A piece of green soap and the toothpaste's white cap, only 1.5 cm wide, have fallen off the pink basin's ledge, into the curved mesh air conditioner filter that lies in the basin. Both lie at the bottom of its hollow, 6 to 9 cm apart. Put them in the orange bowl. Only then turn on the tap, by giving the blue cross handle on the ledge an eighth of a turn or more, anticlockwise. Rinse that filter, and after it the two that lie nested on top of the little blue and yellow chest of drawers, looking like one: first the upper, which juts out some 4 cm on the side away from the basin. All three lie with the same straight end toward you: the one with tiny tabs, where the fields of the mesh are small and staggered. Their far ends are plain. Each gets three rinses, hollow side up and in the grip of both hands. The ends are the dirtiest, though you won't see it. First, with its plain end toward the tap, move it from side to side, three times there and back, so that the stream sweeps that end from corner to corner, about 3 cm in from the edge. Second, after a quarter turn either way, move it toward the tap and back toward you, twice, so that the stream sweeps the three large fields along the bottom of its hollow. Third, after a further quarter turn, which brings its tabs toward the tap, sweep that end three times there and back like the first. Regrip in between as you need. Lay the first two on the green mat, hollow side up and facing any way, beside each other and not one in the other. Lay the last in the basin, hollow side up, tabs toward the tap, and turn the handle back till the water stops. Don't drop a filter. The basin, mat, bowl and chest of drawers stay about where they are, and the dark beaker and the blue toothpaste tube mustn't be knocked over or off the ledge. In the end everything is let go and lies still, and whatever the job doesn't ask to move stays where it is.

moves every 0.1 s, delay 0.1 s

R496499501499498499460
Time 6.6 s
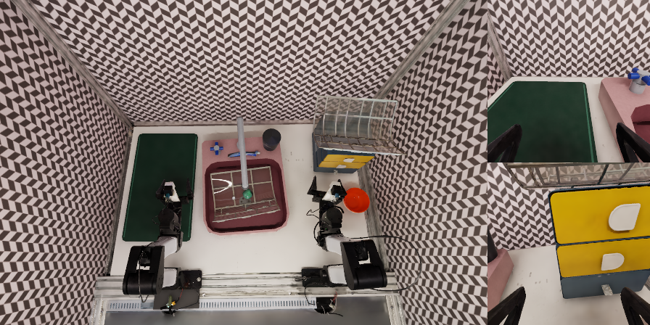C571 R582752325514508599599504486094 L424755323492510599600500508093

R493499501498496498460
R483496503495490495479
R476492505494485493500
R468489508492480491500
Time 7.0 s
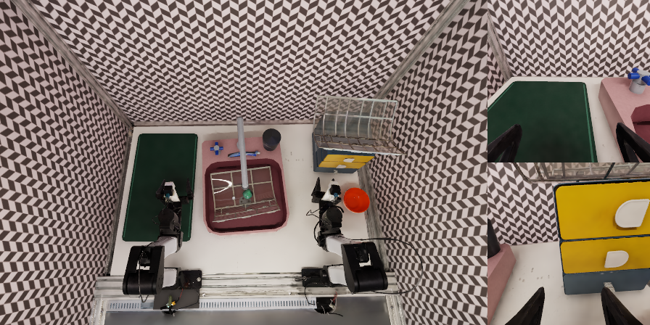C571 R580753325510511599599502490054 L424755323492510599600500508093

R463492509490477489500
R460497507488475488500
R459501505486475488500
R458501504486474488500
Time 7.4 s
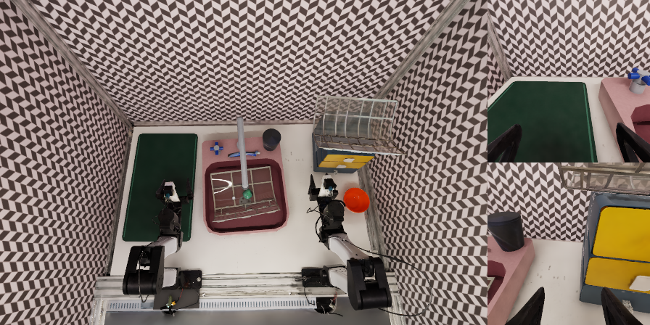C571 R571748329491517598599493510054 L424755323492510599600500508093

R458500503486474488500
R461501499488474488500
R462504495489474488500
R465507490491473488500
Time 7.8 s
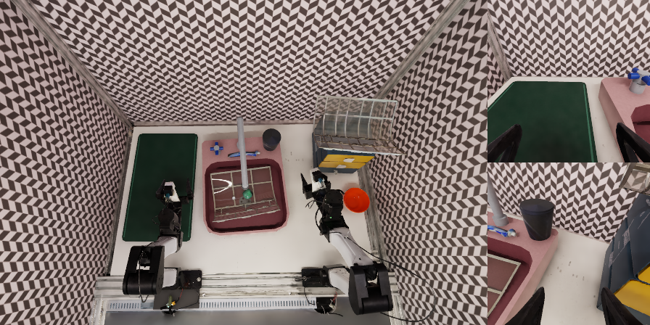C571 R560747331471530591593485534054 L424755323492510599600500508093

R467507488492472489500
R468508488493471489500
R469509488493471489500
R470511487494471489500
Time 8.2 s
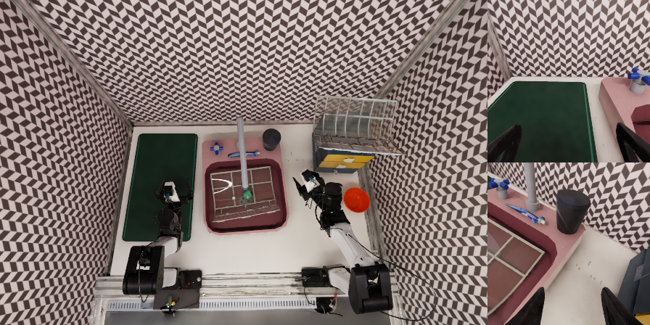C571 R551749329454540579579479557054 L424755323492510599600500508093

R470510486494471490500
R470510485494471490500
R469509484494471490500
R469509483494471491500
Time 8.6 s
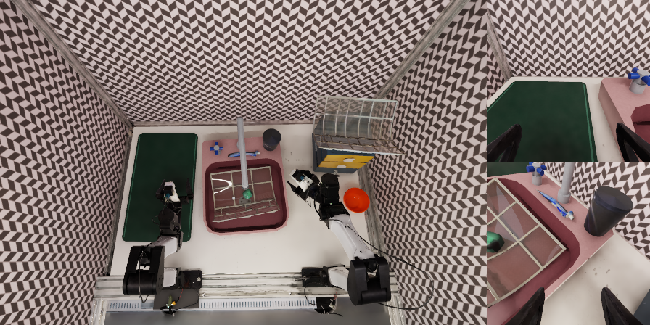C571 R543752328440550563560475576054 L424755323492510599600500508093

R470510481493471491500
R471511481492471491500
R472510480492471490500
R472508480492471490500
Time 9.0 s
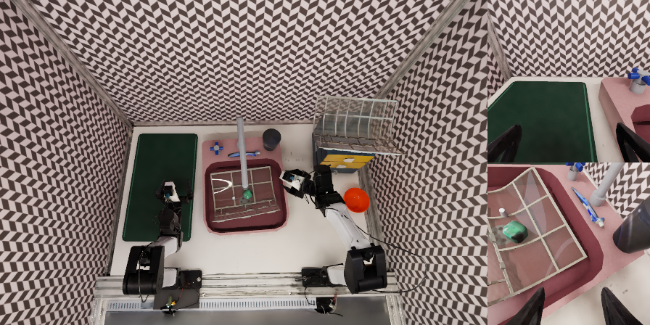C571 R535754326432558544535474590054 L424755323492510599600500508093

R473507480491472490500
R473506481489472490500
R474505480488473490500
R474505479487473489500
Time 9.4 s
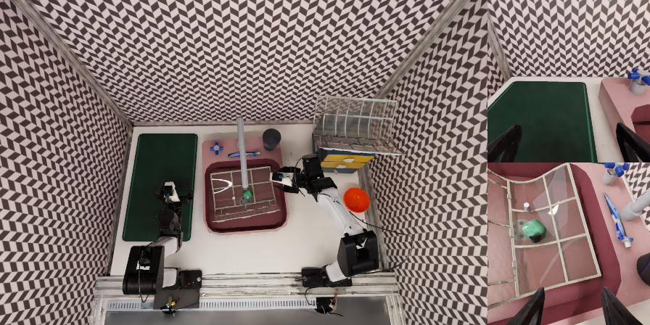C571 R526755326430568523508475597054 L424755323492510599600500508093

R475505477486473489500
R477505476486474488500
R480506475485474487500
R482509473485476486500
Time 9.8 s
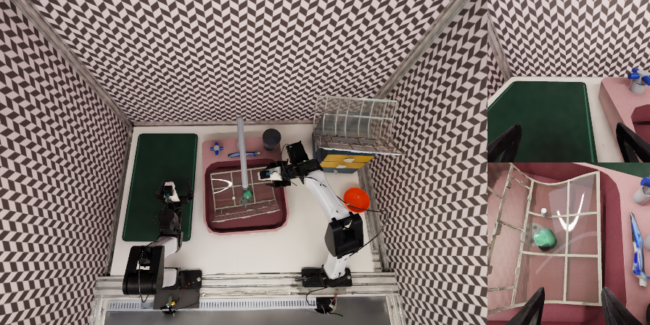C571 R515755326434575502481480596054 L424755323492510599600500508093

R482511473485477486500
R486518469486483488500
R491521469487488491500
R496521470489493493500
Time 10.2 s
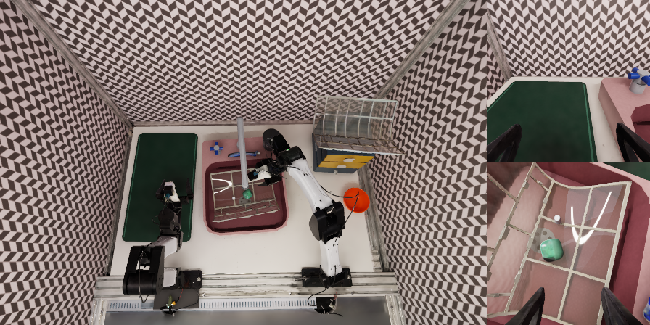C571 R506758323442580485460489591054 L424755323492510599600500508093

R497518478491495495500
R497518482492497495500
R498515485493498496500
R498515486493498497500
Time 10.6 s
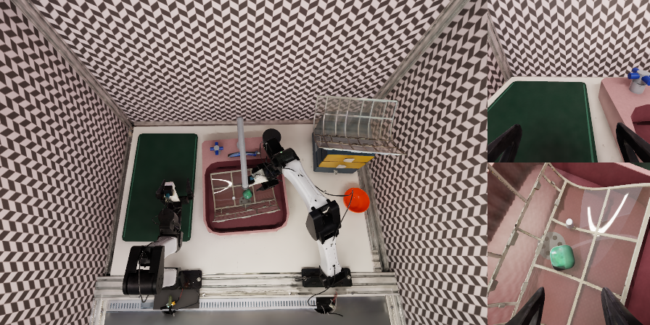C571 R504762320446581480455493589054 L424755323492510599600500508093

R498514486493499497500
R497515487493499497500
R497516486493499497500
R496517486493500497500
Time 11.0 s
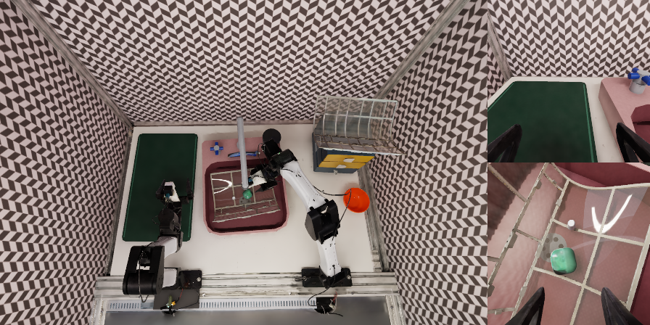C571 R503764319446582479454493589054 L424755323492510599600500508093

R498514487493500497500
R500511488494500497500
R501508490494501498500
R502508490494501497500
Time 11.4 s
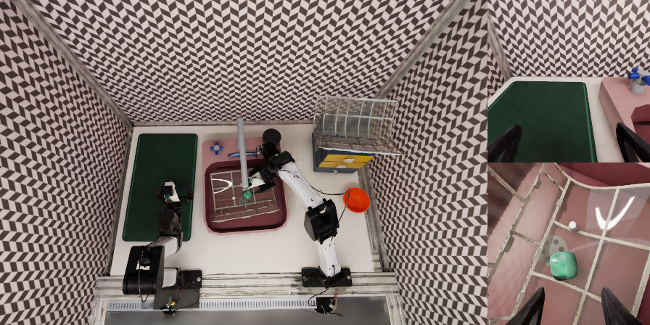C571 R502766318446582478454493588054 L424755323492510599600500508093

R502506489494501497500
R502504490494500497500
R502504490494500498500
R502504491495500498500
